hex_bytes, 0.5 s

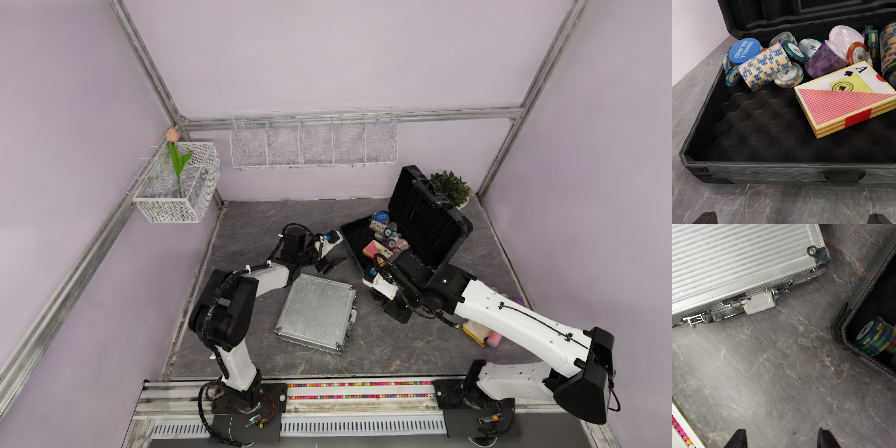R 116 718 299, -33 92 22, 56 0 83, 36. L -25 781 520, 75 44 50, 46 20 -86, 74. Camera 890, -3 78 63, 100 3 0

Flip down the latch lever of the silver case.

8F869790188169C6E9CD67EF80B8007F57EF7F52D6
